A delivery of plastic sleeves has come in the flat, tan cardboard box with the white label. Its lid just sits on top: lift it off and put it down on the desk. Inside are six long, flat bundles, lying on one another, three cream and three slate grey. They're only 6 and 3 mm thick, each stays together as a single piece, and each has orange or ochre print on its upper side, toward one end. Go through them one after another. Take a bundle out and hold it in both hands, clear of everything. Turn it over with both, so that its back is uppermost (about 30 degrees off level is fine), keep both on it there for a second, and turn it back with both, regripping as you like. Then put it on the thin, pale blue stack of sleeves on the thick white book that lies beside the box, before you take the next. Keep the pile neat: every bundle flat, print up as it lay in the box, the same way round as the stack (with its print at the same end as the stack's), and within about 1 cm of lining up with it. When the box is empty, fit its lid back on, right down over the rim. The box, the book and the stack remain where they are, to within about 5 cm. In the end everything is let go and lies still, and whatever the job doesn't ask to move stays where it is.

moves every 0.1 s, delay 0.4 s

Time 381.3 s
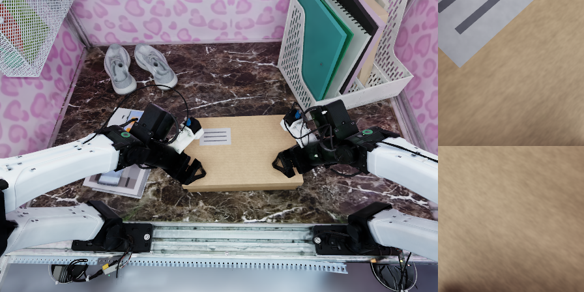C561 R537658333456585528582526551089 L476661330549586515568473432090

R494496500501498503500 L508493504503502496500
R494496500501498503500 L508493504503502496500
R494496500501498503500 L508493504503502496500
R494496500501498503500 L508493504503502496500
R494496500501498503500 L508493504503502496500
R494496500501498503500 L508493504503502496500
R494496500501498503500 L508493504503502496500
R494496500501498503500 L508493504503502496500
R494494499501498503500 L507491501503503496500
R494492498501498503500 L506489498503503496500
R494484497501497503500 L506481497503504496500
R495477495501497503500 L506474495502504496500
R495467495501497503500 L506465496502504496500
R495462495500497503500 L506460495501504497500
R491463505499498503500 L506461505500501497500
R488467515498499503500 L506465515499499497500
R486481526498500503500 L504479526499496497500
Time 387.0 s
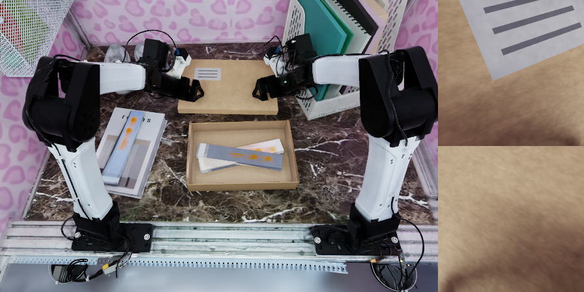C561 R529663396455580538587530540090 L470663398545579542586474456090

R517513491496504494500 L485520478489496504500
R516512492496504494500 L486517480490496504500
R514508495498503495500 L487511486493496504500
R511504498499503496500 L490507490495497503500
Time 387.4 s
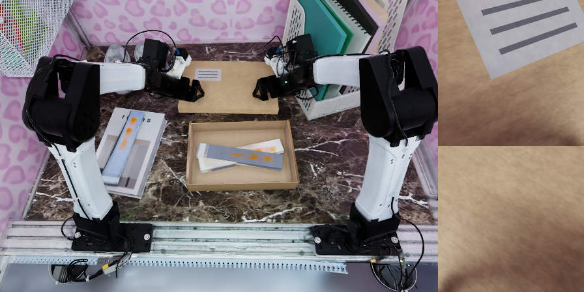C561 R529664396454580538586530540090 L471664397546579541586473456090

R509502499499502497500 L493504494497497503500
R505499500 L495500499499498502500
R502497500 L497499500
R500497500
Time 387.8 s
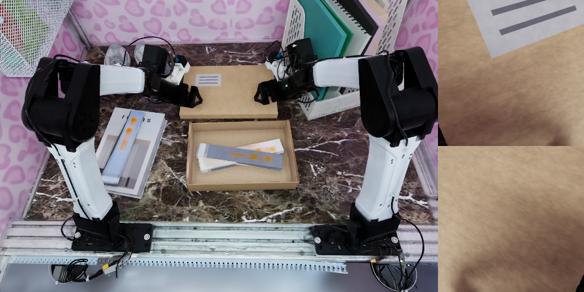C561 R531667394457582536588529538090 L468668393544582536587472459090

R499498501
hold
hold
hold
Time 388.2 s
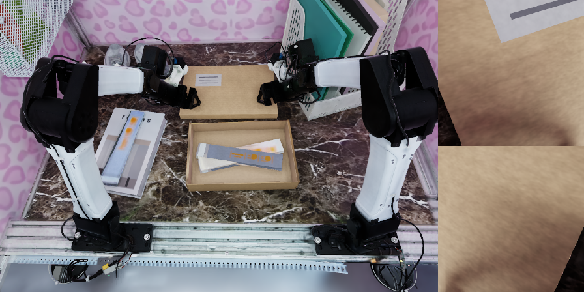C561 R532667393459584536589527536090 L467668392542584535588473461090

R499490501502500501500 L501487501503500499500
R499480501504500501500 L501474501506500498500
R499470501507500502500 L503462499509502498500
R499466501508500502500 L505456497511505498500
R500468489507498501500 L511465486508513499500
R501473477505496500500 L518477474505520501500
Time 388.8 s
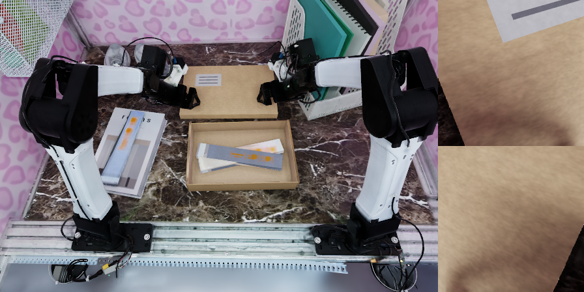C561 R532666393459584537589527537090 L467667392541583536588473461090

R501479461502493498500 L524486465502527503500
R501480453501490497500 L527489460501530503500
R499482447501488496500 L530487459501532503500
R498484444501487495500 L530485459502533502500
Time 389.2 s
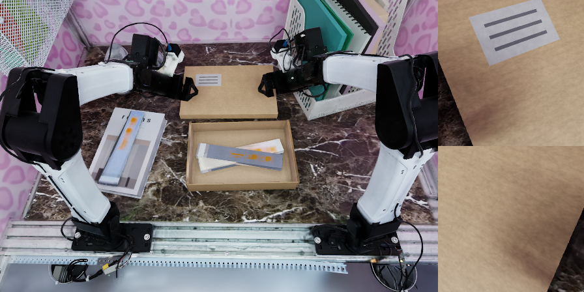C561 R533653392457579545588525540090 L467652391545578544585477453090

R500487444501485495500 L530484460502533502500
R503489446502484495500 L530481461503533502500
R507494453504482495500 L530478462504533501500
R508497458505481495500 L529476462504533501500
